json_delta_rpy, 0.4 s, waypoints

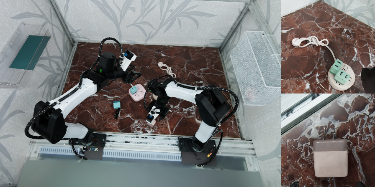R 141 -66 49, -37 20 -91, 54 84 -3, 61. L 318 54 242, 47 -76 -45, -78 -59 18, 62. Camera -173 9 922, 47 2 -88, 5 -100 1

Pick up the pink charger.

{"right": {"position": {"x": -0.5, "y": -22.2, "z": 42.0}, "rotation": {"roll": -10.1, "pitch": 9.5, "yaw": -30.4}, "grip": 0.65}, "left": {"position": {"x": -13.7, "y": 2.7, "z": -20.1}, "rotation": {"roll": 2.6, "pitch": 7.6, "yaw": 3.2}, "grip": 0.81}}
